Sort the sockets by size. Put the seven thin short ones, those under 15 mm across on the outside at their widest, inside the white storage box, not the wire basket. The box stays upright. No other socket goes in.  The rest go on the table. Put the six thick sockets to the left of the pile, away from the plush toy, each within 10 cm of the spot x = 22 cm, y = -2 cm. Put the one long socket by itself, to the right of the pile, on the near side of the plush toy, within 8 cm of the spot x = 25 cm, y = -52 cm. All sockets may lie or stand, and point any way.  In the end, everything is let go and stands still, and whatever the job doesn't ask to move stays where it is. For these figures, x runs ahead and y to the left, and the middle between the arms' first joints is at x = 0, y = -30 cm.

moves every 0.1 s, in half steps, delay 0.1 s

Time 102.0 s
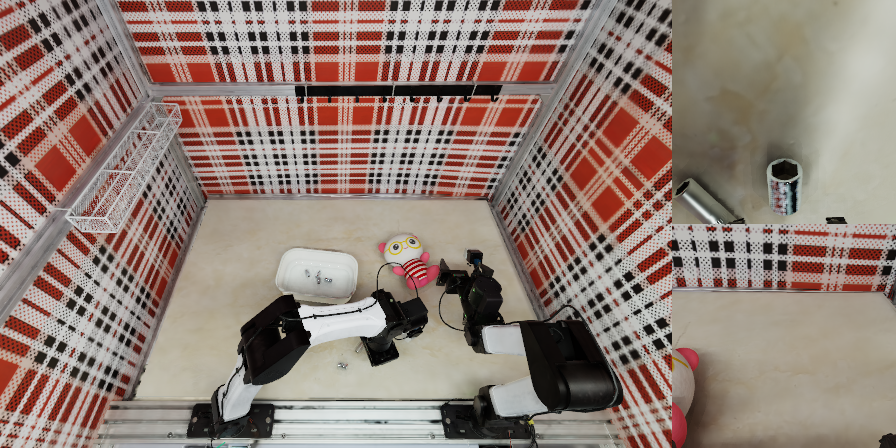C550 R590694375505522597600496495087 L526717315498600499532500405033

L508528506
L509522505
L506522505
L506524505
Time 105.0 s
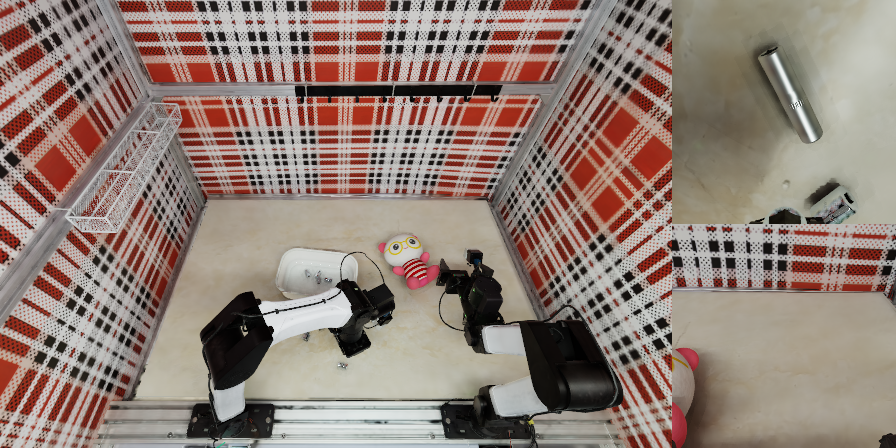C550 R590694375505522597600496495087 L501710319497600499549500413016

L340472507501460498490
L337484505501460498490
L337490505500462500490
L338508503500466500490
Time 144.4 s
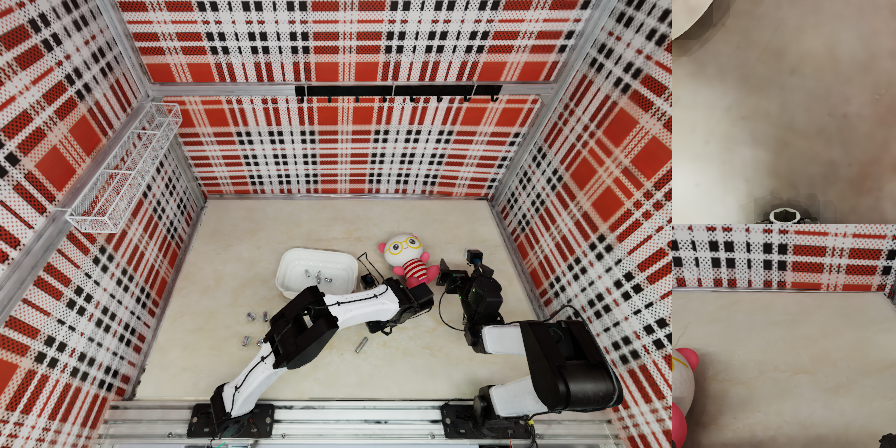C550 R590694375505522597600496495087 L528722343483593533591502542011

L501500498498500499490
L501500498498500499491
L503474490
L508450481
L498402483498510499490
L491354489497518495490
L456342515496532492490
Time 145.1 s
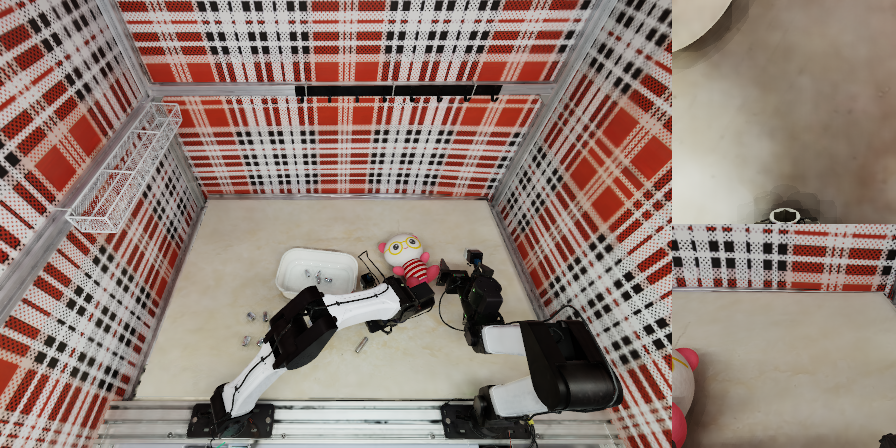C550 R590694375505522597600496495087 L527717342482593532592505539011

L423344540493542489490
L387392567491552492490
L368444583488558498490
L377492585487568500490
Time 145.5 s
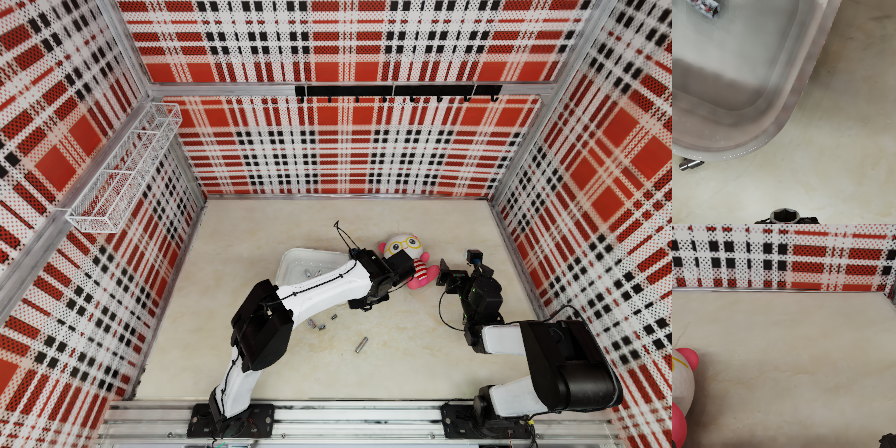C550 R590694375505522597600496495087 L509698352490595531597503522011

L400512586488574495490
L417526587492576491490
L426530592496576486490
L445542584502568486490
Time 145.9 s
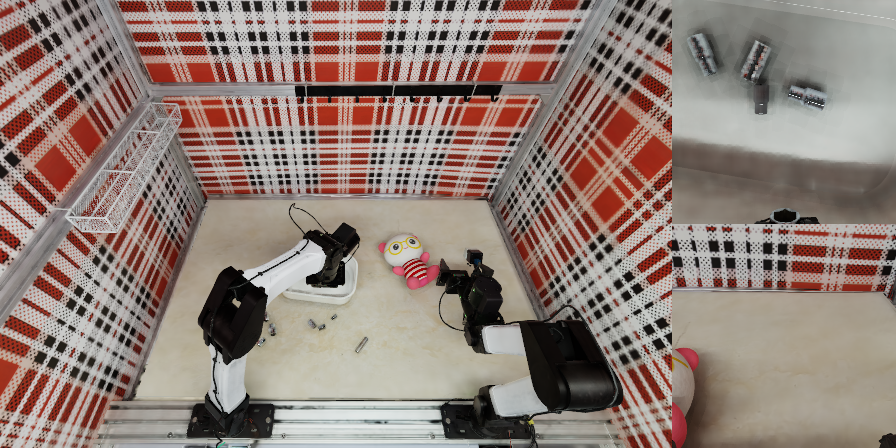C550 R590694375505522597600496495087 L487707364495598520600506495011

L460556579504562485490
L492564559505548488490
L514566543503536490490
L527536527506524490490
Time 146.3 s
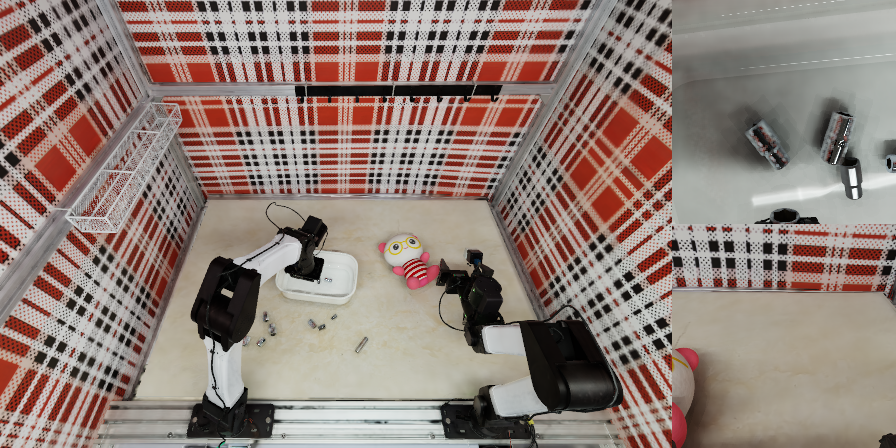C550 R590694375505522597600496495087 L477718373500598518596504474011

L528506523507514488490
L526490519509508489490
L524488515508506491490
L523488514506504490490
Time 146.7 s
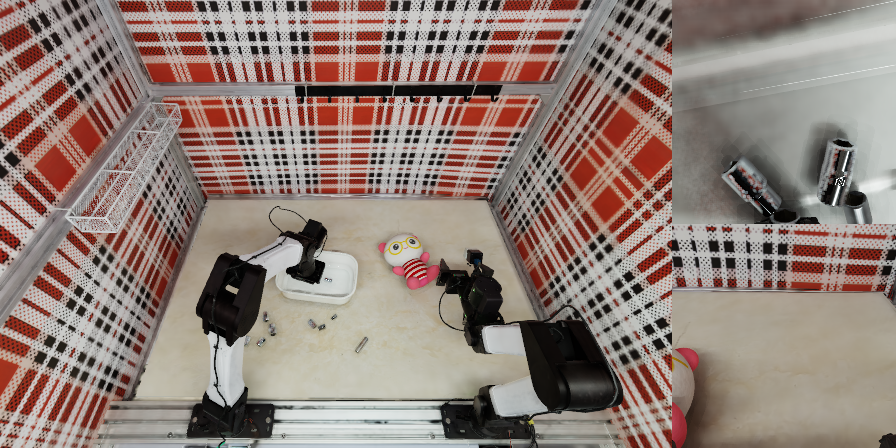C550 R590694375505522597600496495087 L479720374503598519595503469011

L519488511505504491490
L515490510504502493490
L512490507504502495490
L508490506
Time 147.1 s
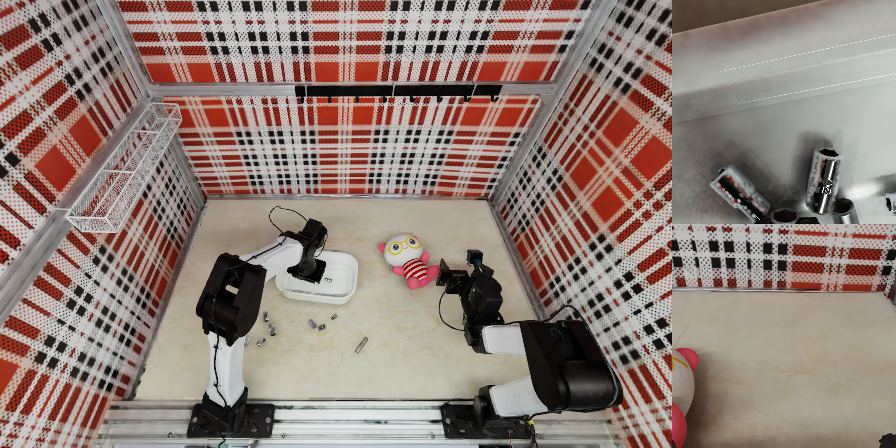C550 R590694375505522597600496495087 L480720375506598520595501468011

L505492507
L503492505
L503492505
L502492504
L502494504
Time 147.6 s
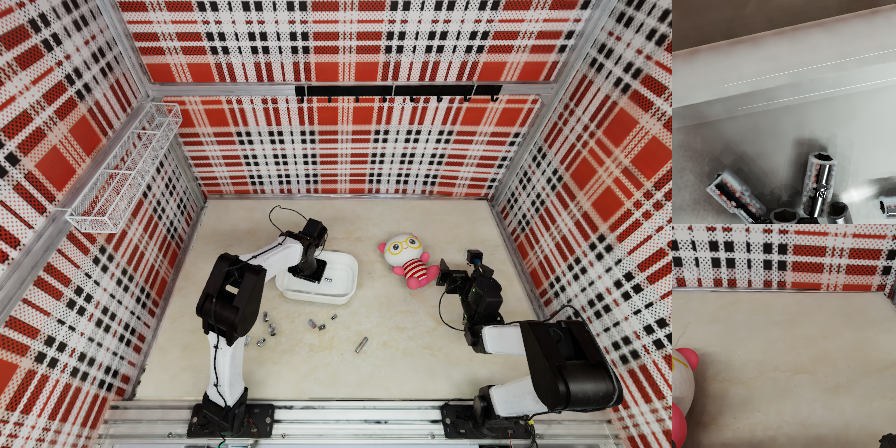C550 R591694375505522597600496495087 L481719375506598520595501468011

L502496501
L502496501
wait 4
L498498499500498500515
L498498499500498500515
L498498499500498500512
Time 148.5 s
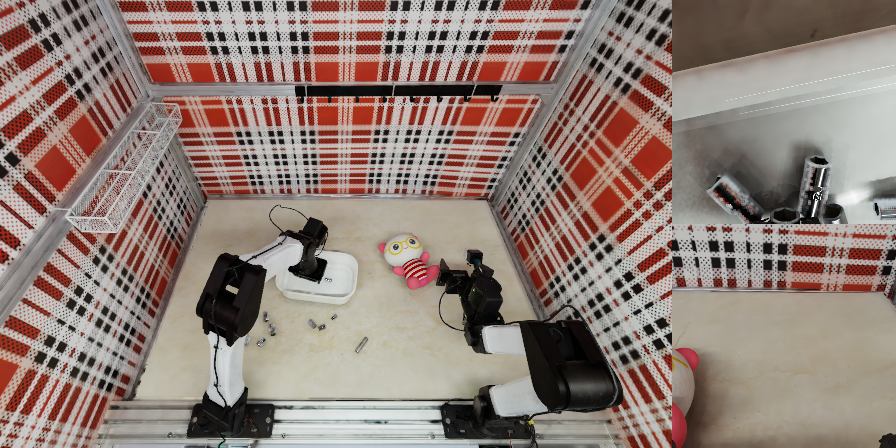C550 R591694375505522597600496495087 L481719376507598521595500468024

hold
hold
hold
L496472492
L496446486
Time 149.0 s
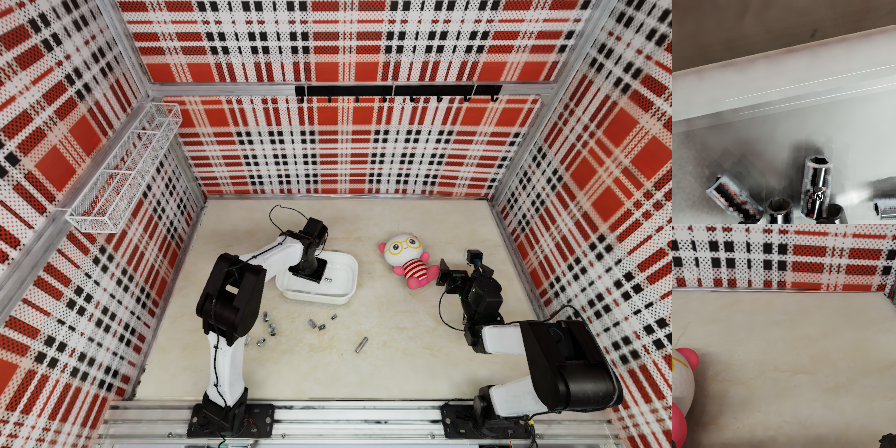C550 R591694375505522597600496495087 L481719375507598521595500468024

L497402463504476498500
L502370444507452498500
L508386400508420499507
L509418367509398502507
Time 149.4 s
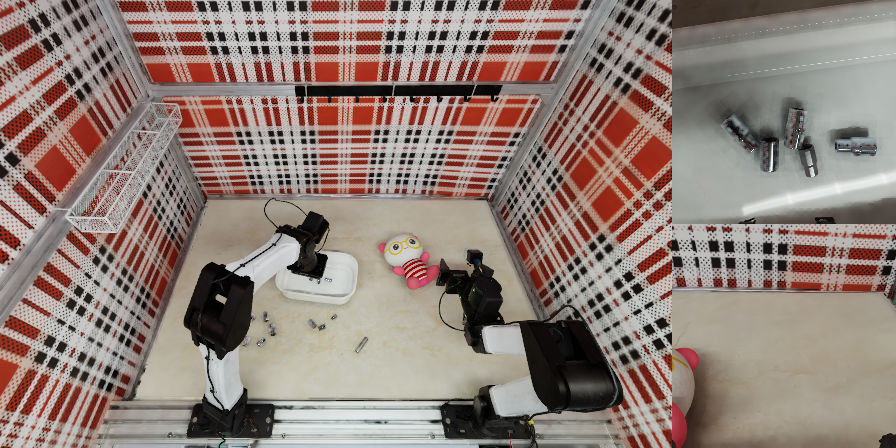C550 R591694375505522597600496495087 L484700369506596527598498482027

L502482342506380505506
L489532332502368510500
L476572357503374513500
L471588385507382514500
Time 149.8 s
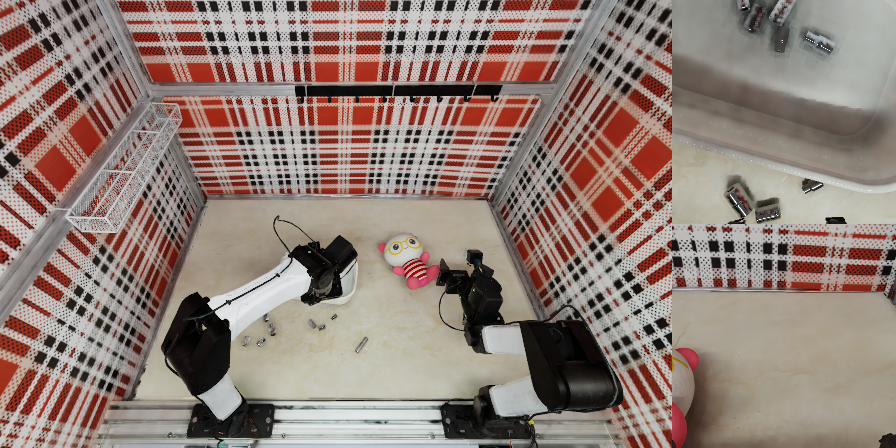C550 R591694375505522597600496495087 L491698343493595529595498530033

L464584431510408513500
L462576468508430512500
L463556495507454511500
L470538501505472512500
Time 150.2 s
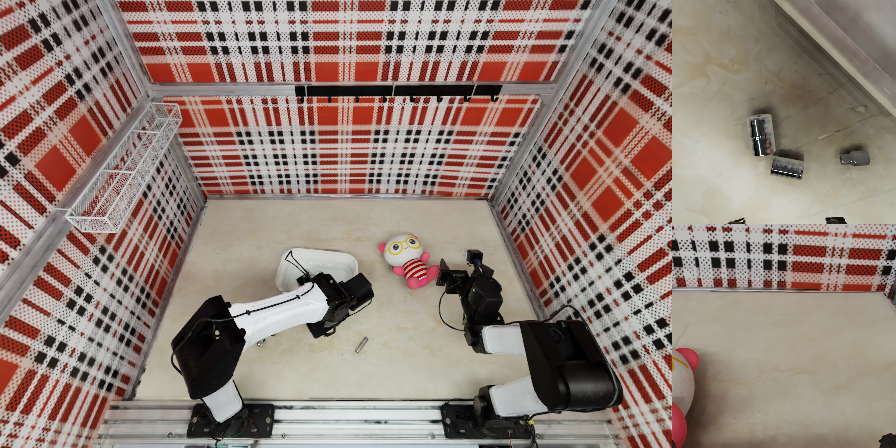C550 R591694375505522597600496495087 L490707333481595526578498562033

L476524504504484511500
L476522501503492513500
L474522499500494513500
L474522499498496514500
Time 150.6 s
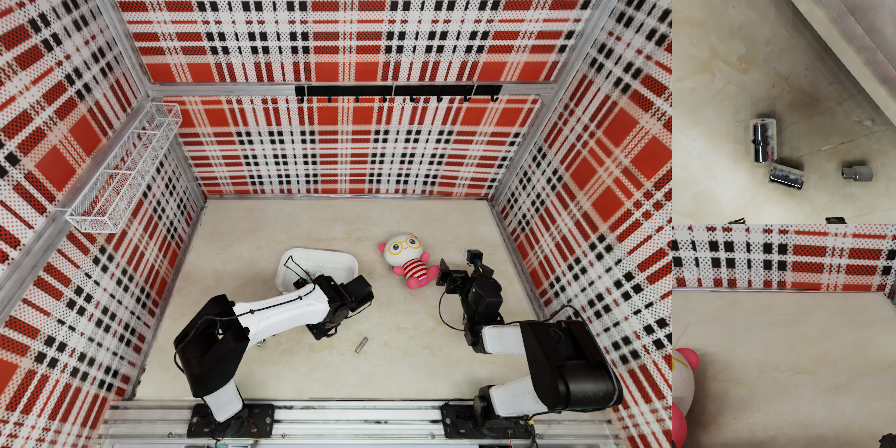C550 R591694375505522597600496495087 L490708334481594528575496566033

L477520496497498513500
L481514497498498509500
L486504498499498507500
L492500501
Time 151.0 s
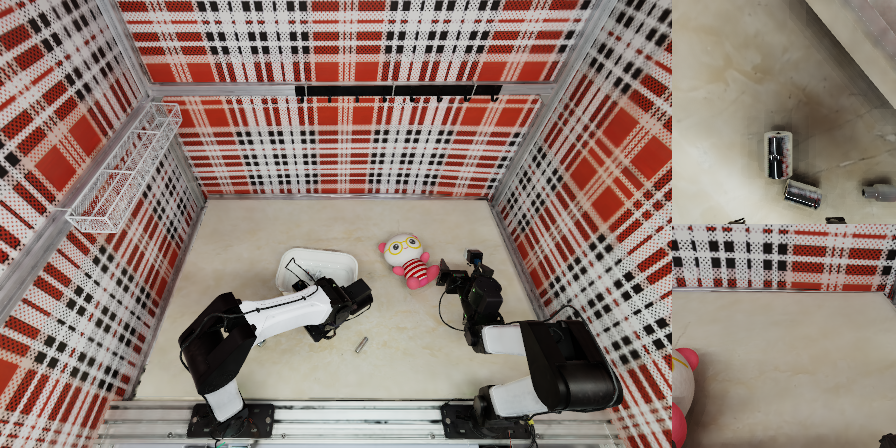C550 R591694375505522597600496495087 L487711334476593527574500567033

L496498499
hold
hold
hold
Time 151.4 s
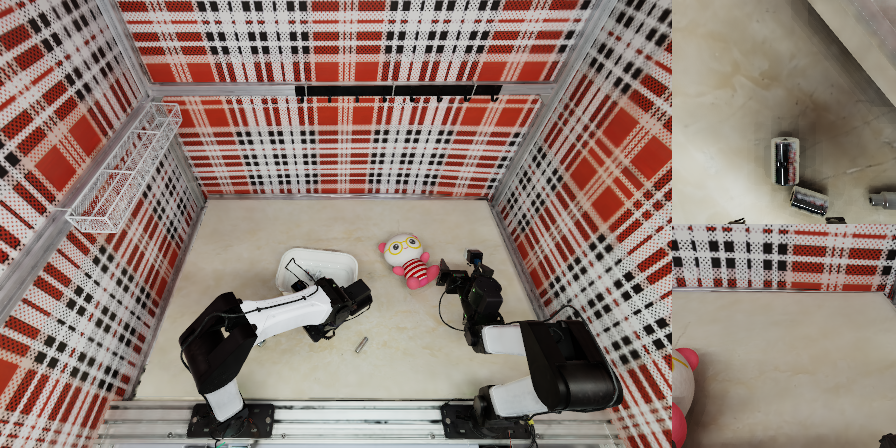C550 R591694375505522597600496495087 L486711334474593527574501567033

hold
L503498503
L503498503
L506498502
L506498502
L504498501
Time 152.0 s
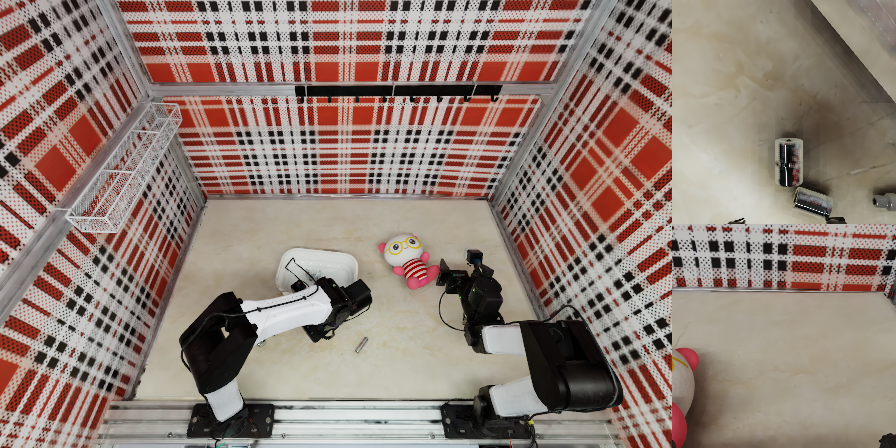C550 R591694375505522597600496495087 L486711334474593526574502567033

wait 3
L494516508
L488530514
L485540518
L485538511
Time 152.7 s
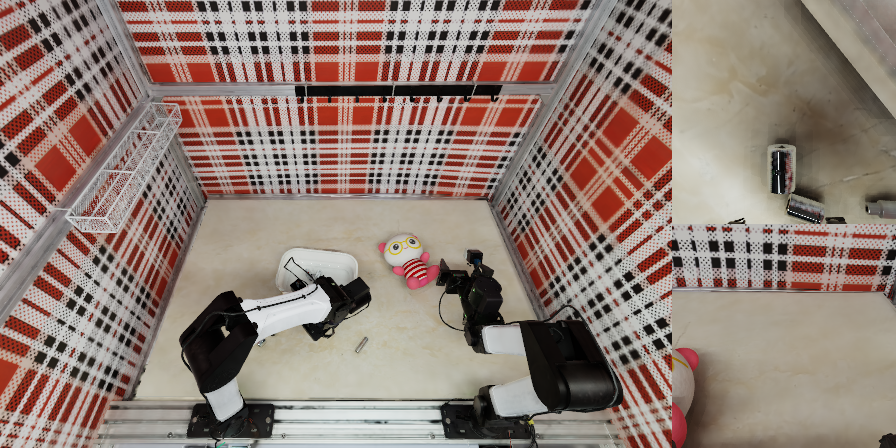C550 R591694375505522597600496495087 L485713336474593526572501569033

L491536508498506499500
L495532506498506499500
L493532505498506499500
L495530503
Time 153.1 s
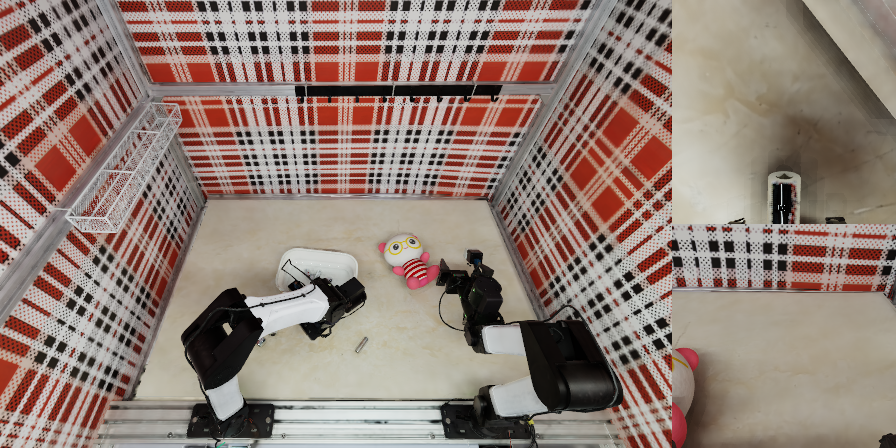C550 R591694375505522597600496495087 L484716337474593526572500569033

L495530503
L496524502
L494524501
L493526499
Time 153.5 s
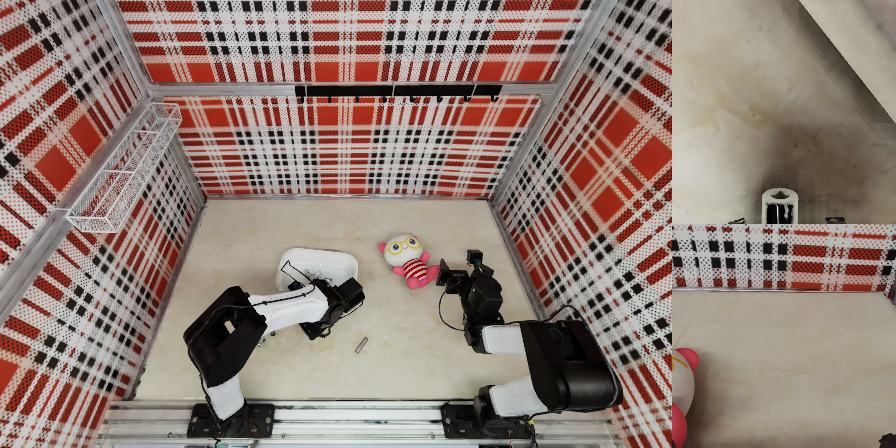C550 R591694375505522597600496495087 L484719338475593527573500569033

L494524498
L495520496
L495514496
L497512495
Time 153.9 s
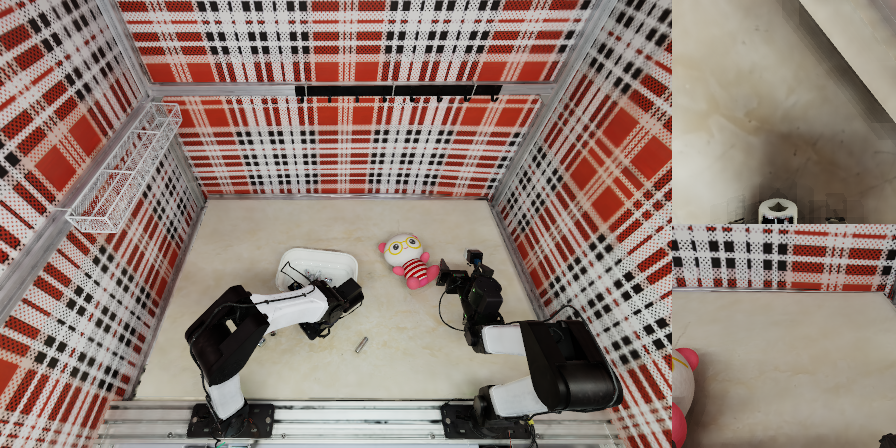C550 R591694375505522597600496495087 L484720338475593527573500569033

L495512493
L495512493
L494510495
L497506497
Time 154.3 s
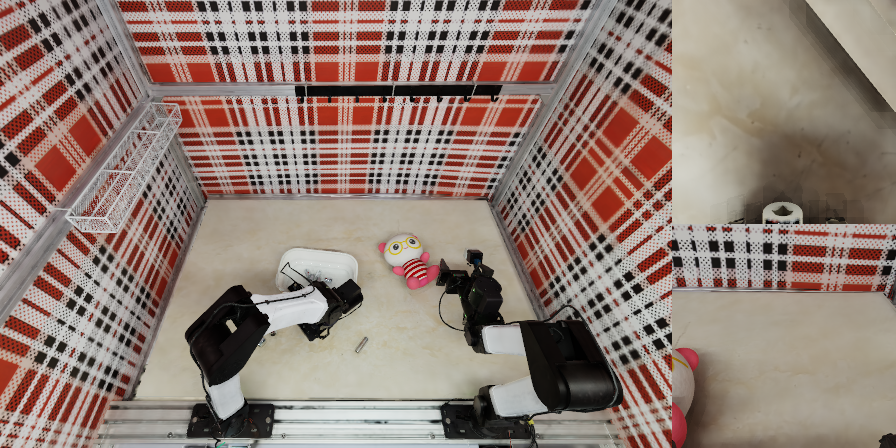C550 R591694375505522597600496495087 L483721338475593527574501568033

hold
hold
hold
hold
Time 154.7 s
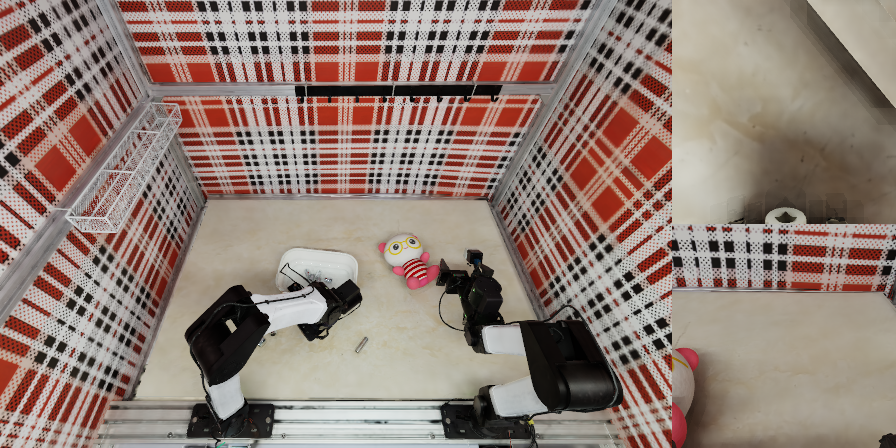C550 R591694375505522597600496495087 L483721338475593527574501567033

hold
hold
hold
L501500498500500500468
L500500500500500500468
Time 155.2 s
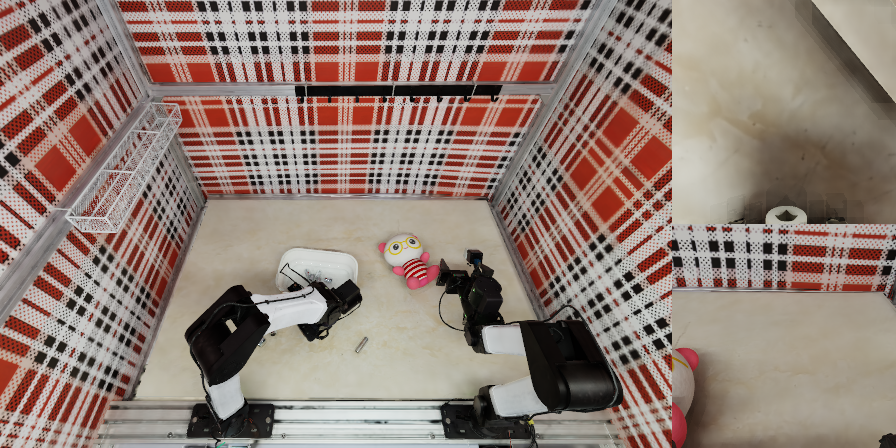C550 R591694375505522597600496495087 L483722338475593526574501567016

L500500500502500501486
L500500500502500501486
L500500500502500501486
L505480494
L510462488
L497450487500502500490
L488438490503506497490
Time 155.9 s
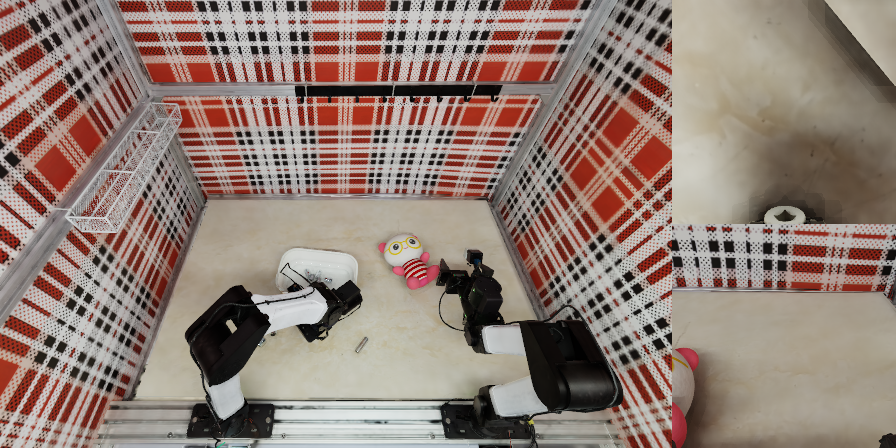C550 R591694375505522597600496495087 L482720336473593525575504566016

L449434489504522495490
L415438483503540497490
L376456480502562501490
L371466486502580501490
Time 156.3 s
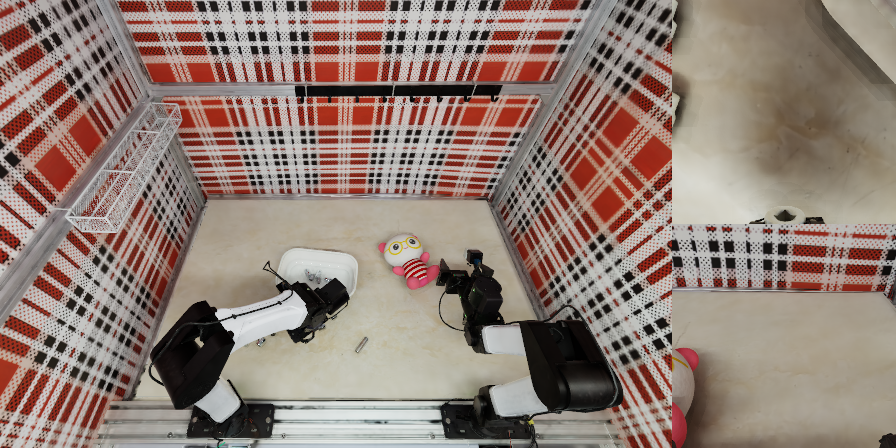C550 R591694375505522597600496495087 L469712333479593529582501557016

L376486495502592501490
L385500503503600500490
L419530513503594500490
L452548520506586499490
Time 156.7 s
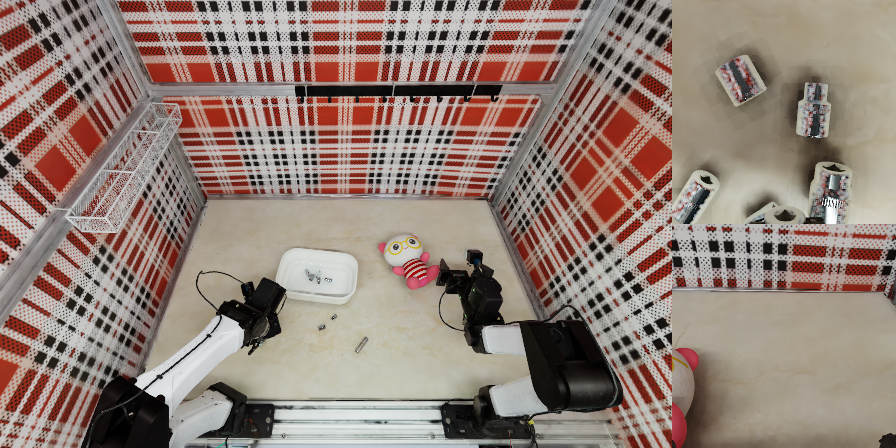C550 R591694375505522597600496495087 L444713329489595530595502530016

L494546532508570499490
L515532544514552496490
L520520535511534496490
L514502530511518496490
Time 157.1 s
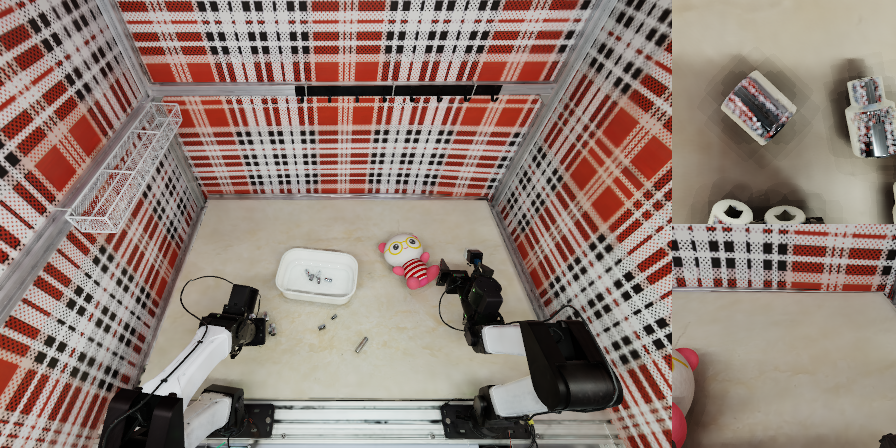C550 R591694375505522597600496495087 L442721330497595531600502504016

L512494523511510496490
L510494516508506496490
L508494515507504495490
L510494513507504495490
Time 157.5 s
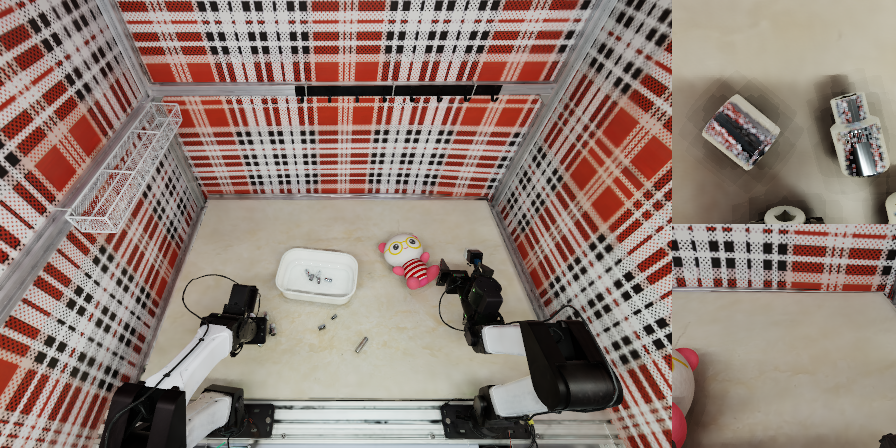C550 R591694375505522597600496495087 L442721331498595532600502501016

L507494514507504495490
L504496511505502497490
L501496508
L501496506
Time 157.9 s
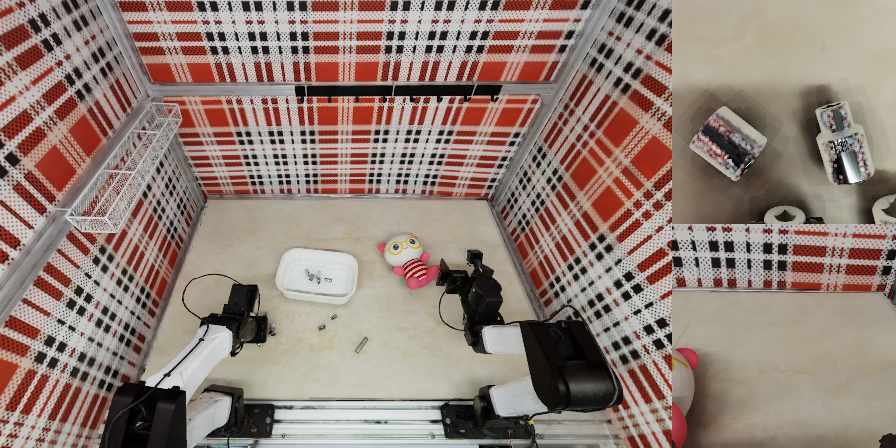C550 R591694375505522597600496495087 L443721333500594534600500499016

hold
hold
hold
L500498500502500501515
L500498500502500501515
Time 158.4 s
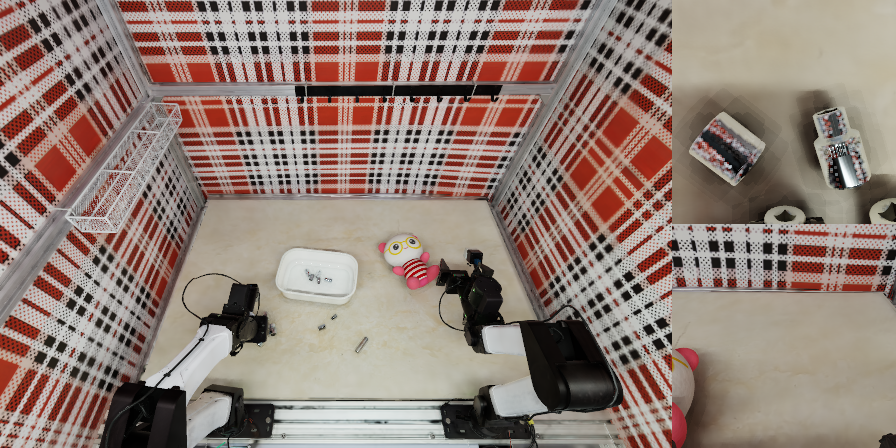C550 R591694375505522597600496495087 L443721333501594535600500499016

L500498500502500501513
hold
hold
hold
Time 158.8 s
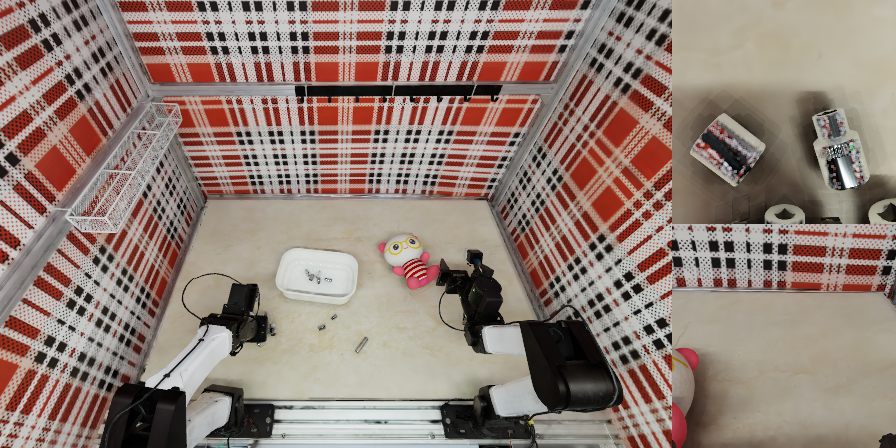C550 R591694375505522597600496495087 L443721333501594535600500499029

L501478490
L500456482
L527440481497518500500
L556434487497536500500
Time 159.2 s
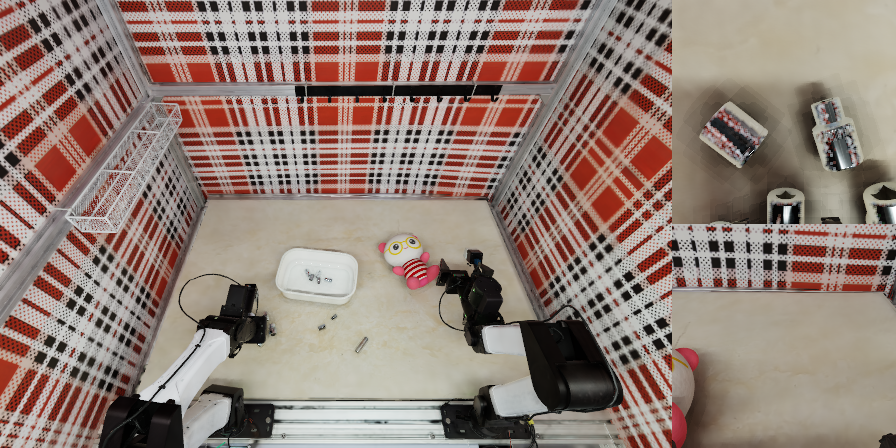C550 R591694375505522597600496495087 L444716332501593537600499498029

L593446492494568501500
L611462492495592503500
L622474495495608503500
L626482499496618502500
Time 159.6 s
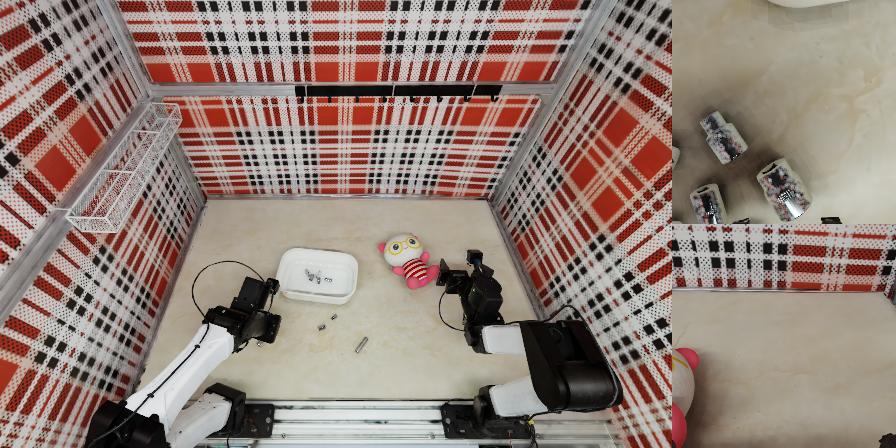C550 R591694375505522597600496495087 L460709331515593533591501458029

L630488504497616500500
L634492508500614497500
L612502510501590496500
L588508511504568493500
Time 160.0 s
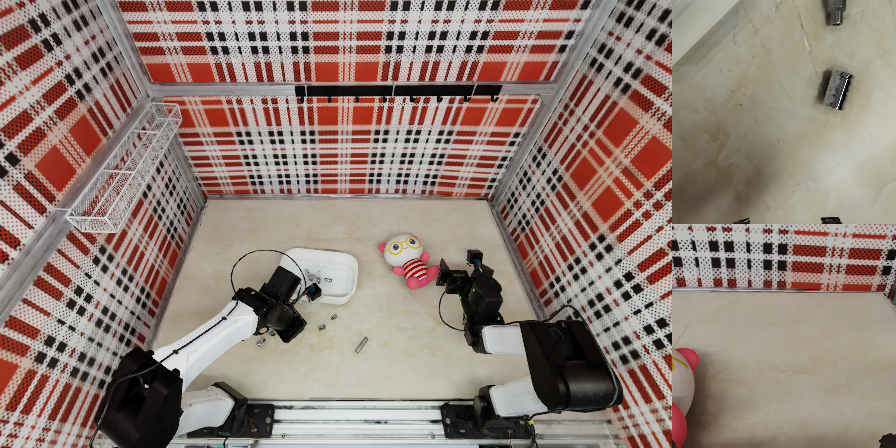C550 R591694375505522597600496495087 L478710332527595516555499416029

L552504507505540494500
L533496507505522494500
L522488508504512493500
L518490507502508494500
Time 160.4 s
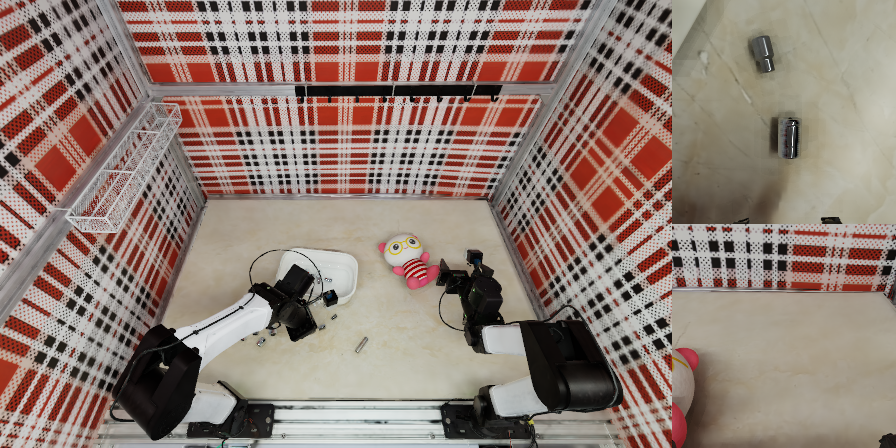C550 R591694375505522597600496495087 L483712332530594514542500409029

L516490506499506494500
L513490506499506494500
L512492505
L507496501
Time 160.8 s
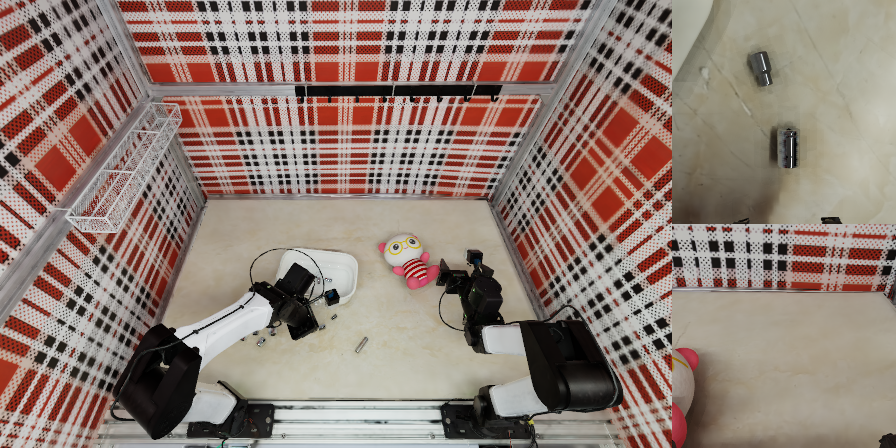C550 R591694375505522597600496495087 L484711333532594514540500408029

hold
hold
hold
hold
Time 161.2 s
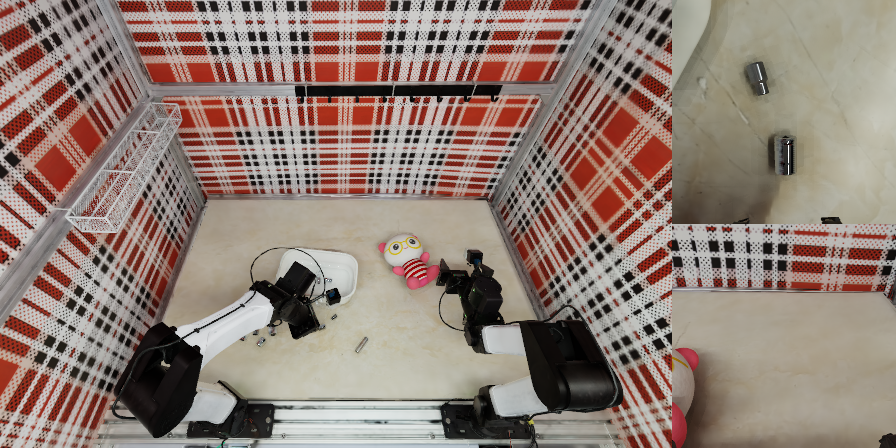C550 R591694375505522597600496495087 L485711333533593513539499408029

hold
L509518502499496502500
L519532505499494502500
L524538509500492503500
L518530510502490501500
L508526512504490501500
